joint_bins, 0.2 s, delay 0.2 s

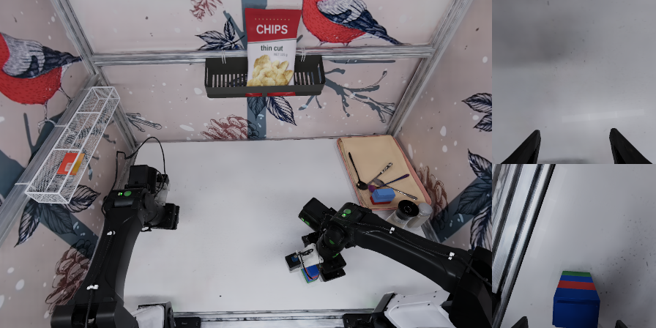R joints 43 78 57 -66 -7 -66, 148 -131 100, -7 15 -99, 95 32 -2, 80. L joints 3 71 65 -64 3 8, 264 309 169, 32 -3 -95, -9 -100 0, 64. Camera -121 61 885, 64 0 -77, -2 -100 -2

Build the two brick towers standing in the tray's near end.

126 129 125 129 127 126 231 128 128 128 128 128 128 185
